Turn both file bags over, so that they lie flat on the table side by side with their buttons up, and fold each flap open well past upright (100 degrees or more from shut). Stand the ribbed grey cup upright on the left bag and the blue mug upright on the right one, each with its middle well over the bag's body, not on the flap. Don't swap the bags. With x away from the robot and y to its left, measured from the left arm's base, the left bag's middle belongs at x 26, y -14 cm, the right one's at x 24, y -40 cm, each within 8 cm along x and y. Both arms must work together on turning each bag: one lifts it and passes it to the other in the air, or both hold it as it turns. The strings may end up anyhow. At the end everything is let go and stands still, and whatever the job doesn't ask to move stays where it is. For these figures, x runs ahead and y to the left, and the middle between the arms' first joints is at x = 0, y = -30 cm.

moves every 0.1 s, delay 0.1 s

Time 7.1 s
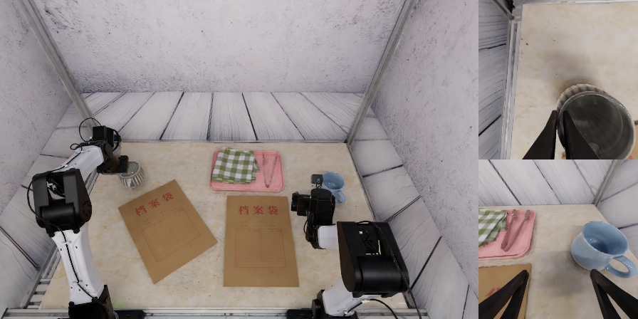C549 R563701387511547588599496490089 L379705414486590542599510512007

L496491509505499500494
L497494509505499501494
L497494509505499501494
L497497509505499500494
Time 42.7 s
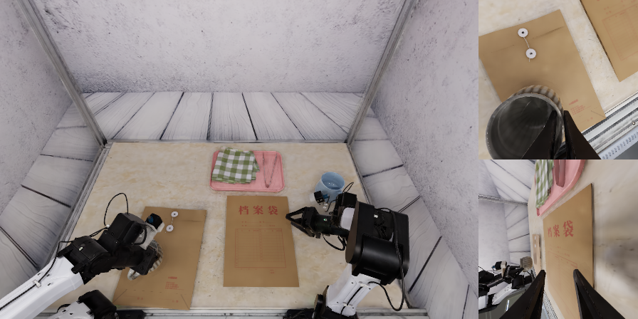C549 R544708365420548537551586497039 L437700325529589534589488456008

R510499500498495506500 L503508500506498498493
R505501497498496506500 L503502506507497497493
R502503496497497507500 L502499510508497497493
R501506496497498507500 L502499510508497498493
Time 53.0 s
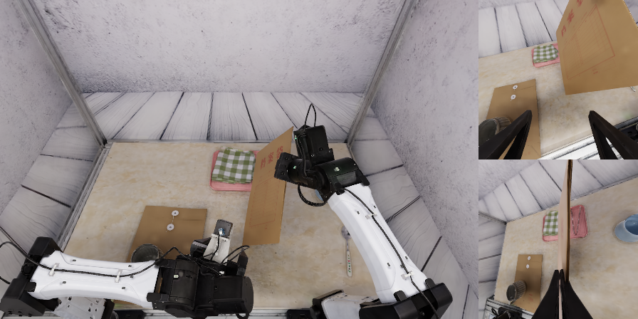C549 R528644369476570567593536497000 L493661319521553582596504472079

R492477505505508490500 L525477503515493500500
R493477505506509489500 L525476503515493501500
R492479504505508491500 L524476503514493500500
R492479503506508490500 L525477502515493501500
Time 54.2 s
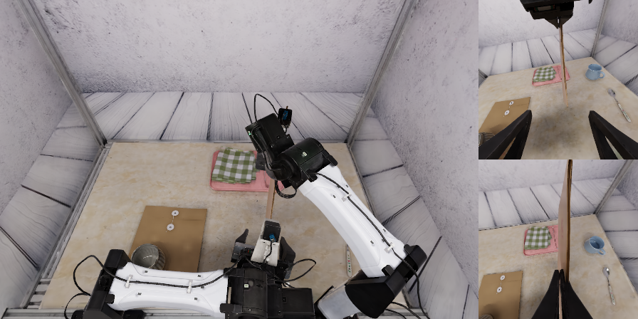C549 R525632372511563577599501485000 L515652323512533594598510484079

R492496500500499506500 L504491526503500496500
R492499501500498505500 L503492522503501497500
R493502500499498503500 L503493520502500497500
R495502501 L504494517501500497500
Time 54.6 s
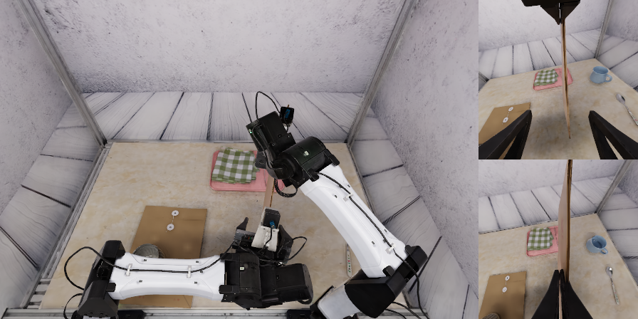C549 R524631372509563577599505484000 L515654331511530595598511485079

R496501501 L503495513
R498500501 L501497511
L500498511
L499497511
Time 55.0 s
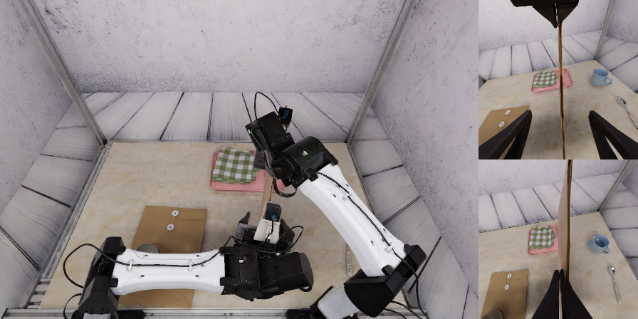C549 R523632372507564576599506485000 L516655335511530595598511485079

L499495511
L499494509
L498493506
L497493504
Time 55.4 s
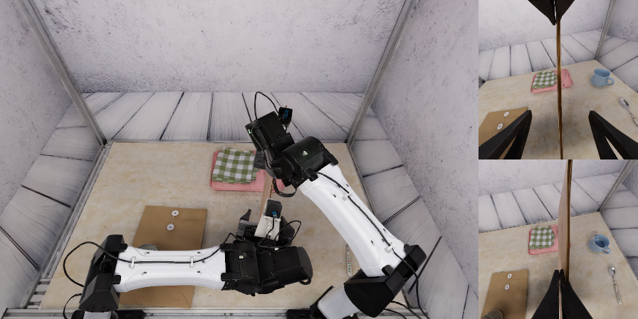C549 R523632372507564577599507485000 L517655338511530595598511485079

L497493503
L496492503
L496492503
L496493502
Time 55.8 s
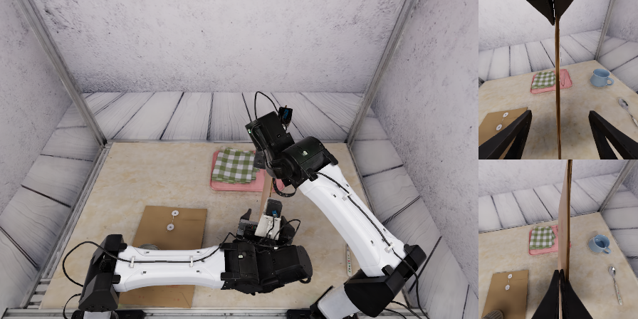C549 R523632372507564577599507485000 L517654338512530595598510485079

L498496501
hold
L500502500
L500502500
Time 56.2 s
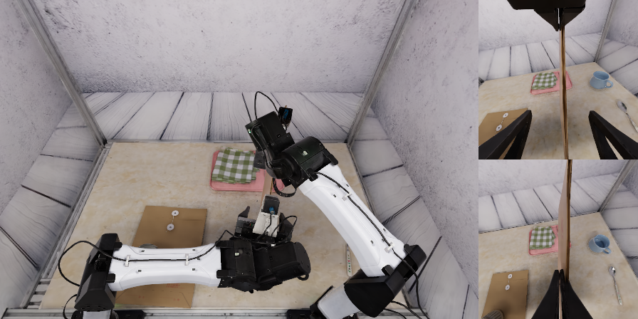C549 R523632372507564577599507485000 L516653338512530595598509485079

L501502500
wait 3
L501501500500500501460
L501501500500500500460
L501501500500500500460
L500501500500500500460
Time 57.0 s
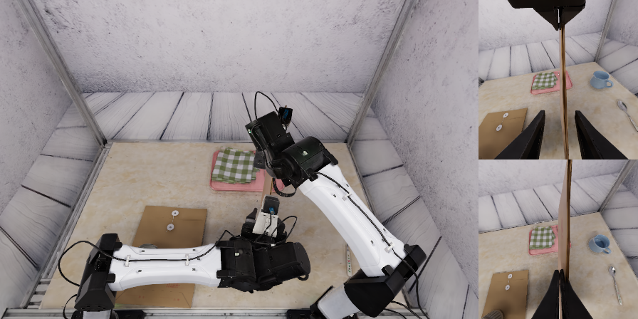C549 R523632372507564577599507485000 L516653338512530595598509485031

L501501500500500501469
L501501500500500501494
hold
hold
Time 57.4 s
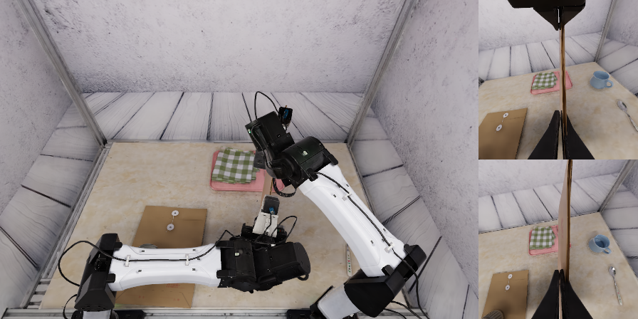C549 R523632372507564577599507485000 L516653338512530595598509485001

hold
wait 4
R500500500500500500540
R500500500500500500540
R500500500500500500526
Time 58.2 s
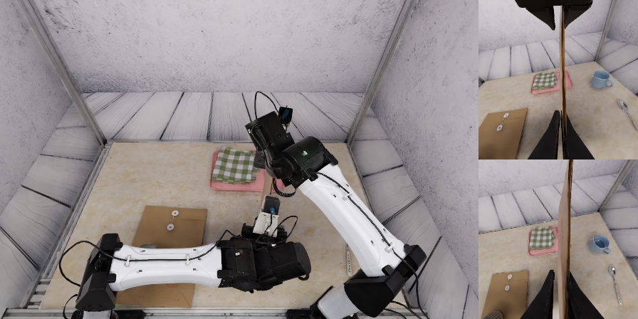C549 R523631372508563577599507485039 L516653338511530595598510485001

hold
hold
hold
R499493491
R498485483
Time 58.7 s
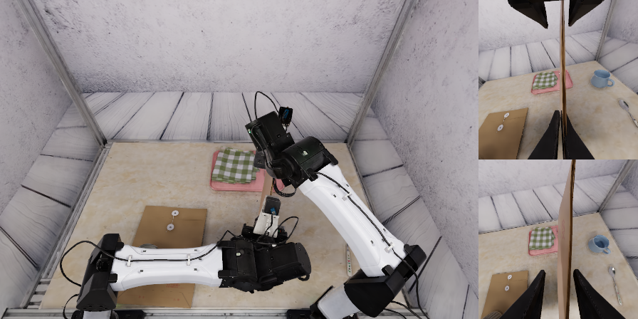C549 R523631372507563577599507485039 L516654338511530595598511485001

R501479474
R507481470
R525494474496503498500 L496502496497501493500
R539504480495503497500 L493505492494502487500
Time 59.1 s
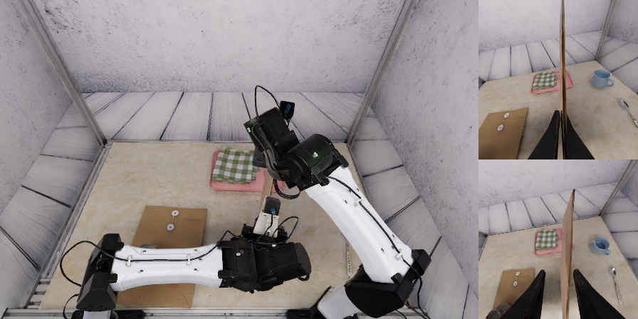C549 R522621365503560580599510488039 L516654338512530595598510485001

R541508484495503497500 L491506491493502485500
R542513489494501497500 L489502489492502481500
R538519494493498498500 L489498488491502477500
R530523498493497498500 L490499489491501479500
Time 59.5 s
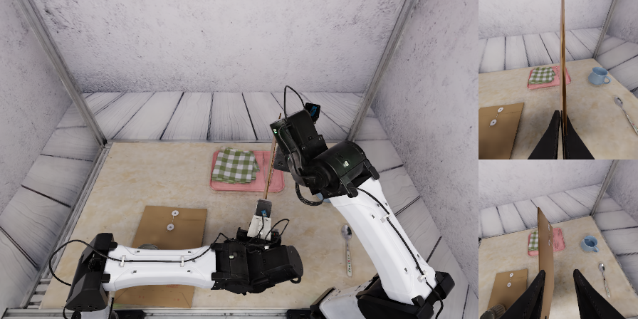C549 R538622362510561578598508481039 L513658337516535592599498483001

R522527505493496499500 L491501487490502478500
R515530512494494500500 L492504485490502477500
R512531514494495501500 L492506486490502480500
R510534518494495501500 L493506485490502479500
